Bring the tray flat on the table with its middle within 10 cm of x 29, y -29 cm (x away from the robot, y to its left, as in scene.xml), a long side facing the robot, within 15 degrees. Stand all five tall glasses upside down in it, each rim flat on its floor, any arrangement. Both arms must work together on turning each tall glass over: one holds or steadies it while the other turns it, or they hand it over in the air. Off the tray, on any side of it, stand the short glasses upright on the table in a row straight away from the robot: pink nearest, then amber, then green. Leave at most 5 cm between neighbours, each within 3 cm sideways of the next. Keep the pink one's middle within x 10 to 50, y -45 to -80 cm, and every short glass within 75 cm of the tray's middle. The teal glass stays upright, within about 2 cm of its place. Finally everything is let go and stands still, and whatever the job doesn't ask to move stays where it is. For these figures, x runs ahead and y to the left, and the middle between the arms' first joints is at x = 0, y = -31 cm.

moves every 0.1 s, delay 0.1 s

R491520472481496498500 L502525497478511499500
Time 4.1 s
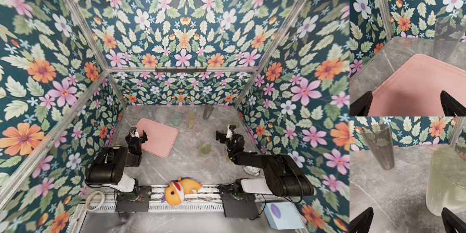C551 R594678354503539592600507494093 L428676354472526592596506528094

R482540443462491496500 L504550494456523498500
R473514428458485494500 L497543497448527497500
R470488425458481492500 L496531498446530495500
R466472425459479491500 L497525492445530494500
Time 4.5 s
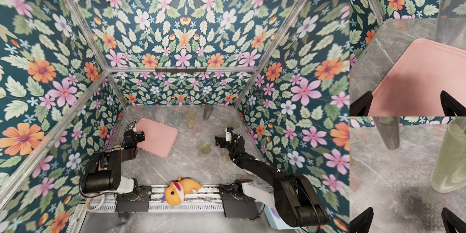C551 R589680343498559581600503500093 L423681358482553583598512513094

R463470420457477490500 L498522486444531493500
R461486420457479489500 L496523487443529494500
R465498423459483488500 L494520487445528494500
R473516428469489490500 L490512505457523496500
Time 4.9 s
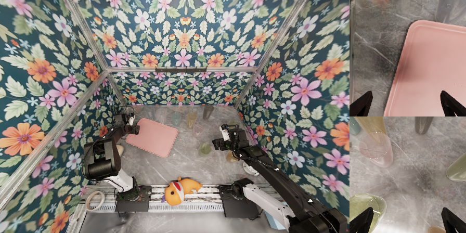C551 R571665325484582555596500528093 L415681369501588548598510481094

R480524435480496492500 L486505520470519497500
R484525445488497495500 L493504508480513497500
R484522455493497497500 L500505492486508497500
R494514474497501498500 L506506477488505496500
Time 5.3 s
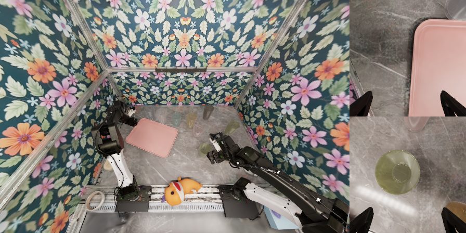C551 R562671308483590539592500540093 L410681379506595531594505467094

R500507488499503499500 L505504483492503497500
R506501498500505499500 L503502490496502498500
R506499500500505499500 L502501494497501498500
R506499500500503498500 L501500496
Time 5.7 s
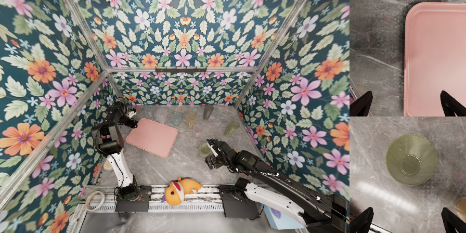C551 R560673303482591537591501541093 L412682374508597524593501463094

R506499500500503498500 L501500498
R505499499
R503499500
R502498500
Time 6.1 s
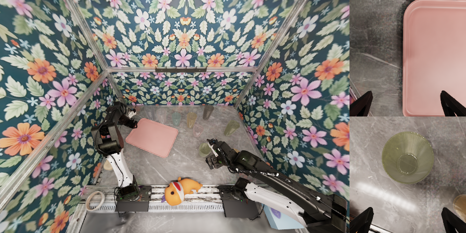C551 R561674303485592537592500539093 L412682374509597522593500463094

hold
R499498501
R499498501
R499498501
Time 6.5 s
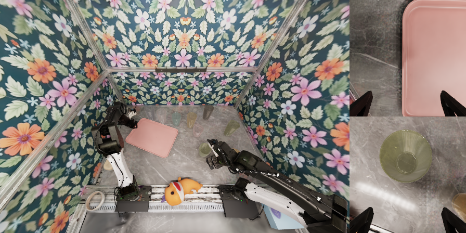C551 R561673303485592537592499538093 L412682374510597522593499463094

R499498501
R499498501
R499498501
R499498501
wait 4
R487504517503498504500
R475509534506497507500
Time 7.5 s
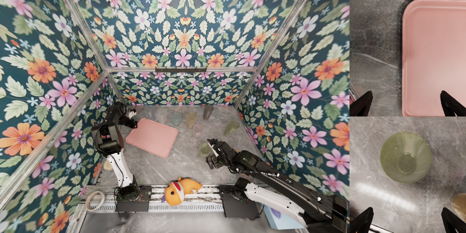C551 R561673304485591538593500538093 L412682374510597522593499463094

R472521543505497506500
R473531543503497504500
R479536536501497502500
R483533531501498502500
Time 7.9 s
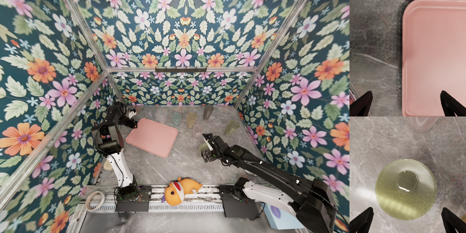C551 R556680315484591539593500537093 L412682374509597522593499463094

R487529523501498501500
R490527516500498500500
R494519507
R498513501499498499500
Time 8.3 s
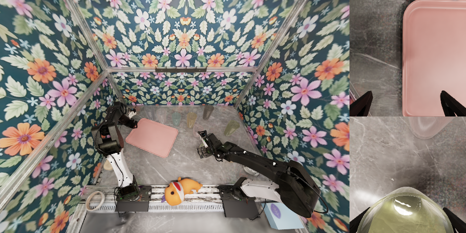C551 R553688323485591539593500537093 L412682374509597522593499463094

R500510498499498500472
R501510496498498499472
R504512491495497498485
R507515485492496496487
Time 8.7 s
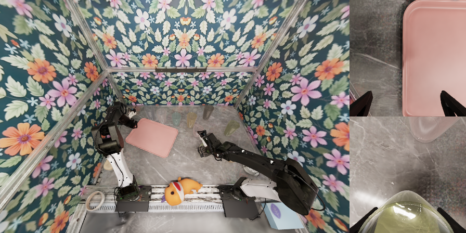C551 R552688324484590540593500537078 L412682374509597522593499463094

R503502493494493498487
R500489501496490499487
R512487525499493501490
R521488548502497503490
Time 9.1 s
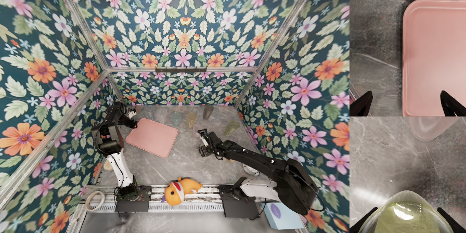C551 R554686325484591537592500540078 L412682374509597522593499463094

R538501558500504501490
R545511557497507500490
R543510555496510499490
R539506555496513498490
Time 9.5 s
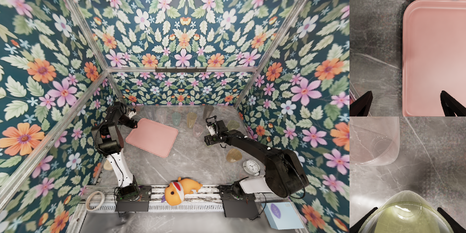C551 R569685344489592538596500528078 L412682374509597522593499463094

R525500556499512499490
R517498556501510500490
R504504549502506501490
R496510545503503502490
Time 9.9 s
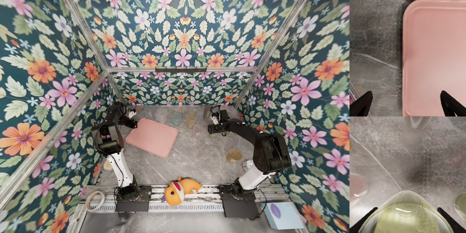C551 R578683364494591541599499516078 L412682374509597522593499463094

R494522522499502502490
R494529505497501501490
R495523497497500501490
R496516497
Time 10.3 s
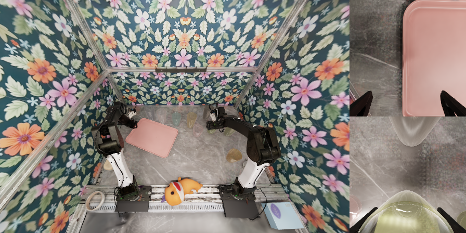C551 R578687372495591541599499514078 L412682374509597522593499463094

R498514497
R497514496
R497514496
R497514495
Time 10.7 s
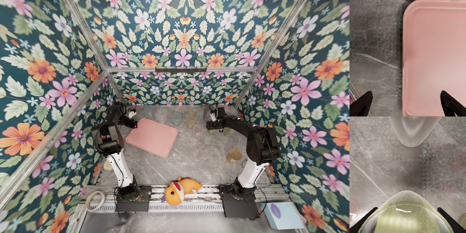C551 R578687372495591542599499514078 L412682374509597522593499463094

R498513496
R498510497
R499510495497500500490
R499510495497500500490
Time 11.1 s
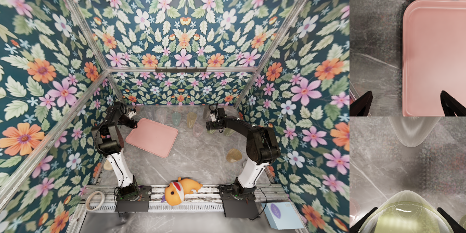C551 R577688372495590542599500513078 L412682374509597522593499463094

R499510495497500500490
R499509495497500500490
R499509495497500500490
R500509494497500499490
R500509495497500499490
R500509495497500499490
R499509494497500500490
R499509494496500500515
R499509494497499500515
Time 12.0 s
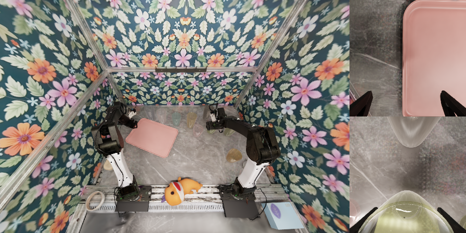C551 R577688372495590543599500513081 L412682374509597522593499463094

R499508494497499500512
R499495500
R498487505
R499487505
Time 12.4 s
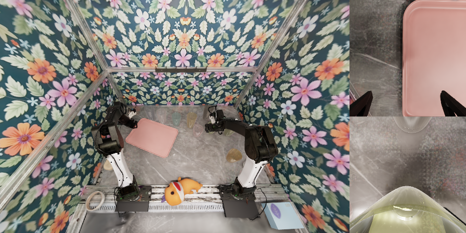C551 R578694370495593537599500513092 L412682374509597522593499463094

R500476495500500500500
R501464486498500499500
R502449490503502499500
R502439499509504499500
R494435504521509500500
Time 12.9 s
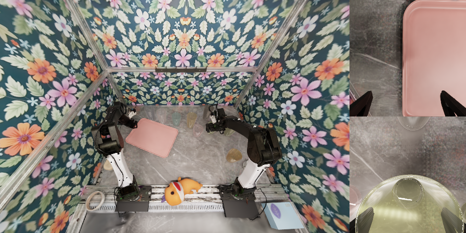C551 R577686366495593536599500513092 L412682374509597522593499463094

R487436506529512501500
R469455485532512503500
R456473469533511504500
R454495459527509504500
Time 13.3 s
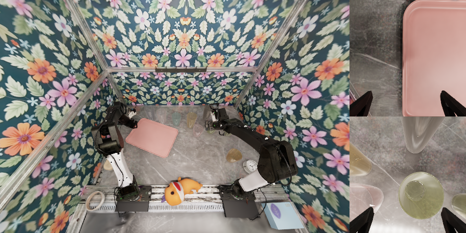C551 R567672359497580559600498508092 L412682374509597522593499463094

R457502461523508504500
R465498477517506504500
R468493488512505504500
R481487502509505504500
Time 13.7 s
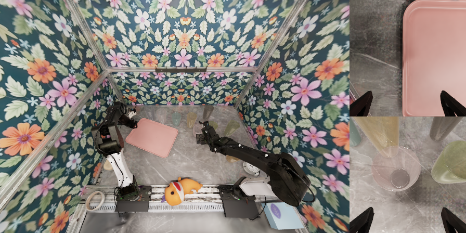C551 R551676344494573568599497511092 L412682374509597522593499463094

R494488507507506503500
R502490510506506502500
R503491510505505502500
R502491510505504502500
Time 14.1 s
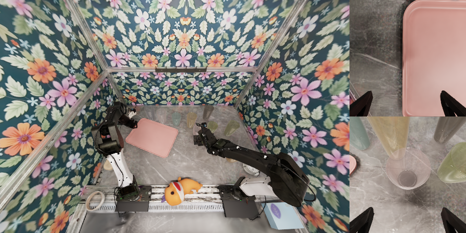C551 R548676343495571570600498510092 L412682374509597522593499463094

R502492509505504501500
R501493508504503501500
R501495506503502501500
R500496504
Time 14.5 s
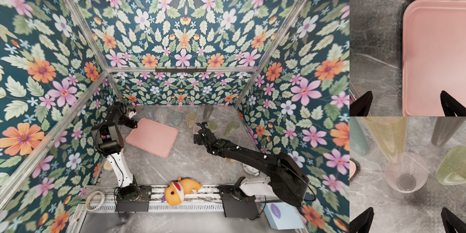C551 R549674345496569572600499507092 L412682374509597522593499463094

R499498502
R500499501
hold
hold
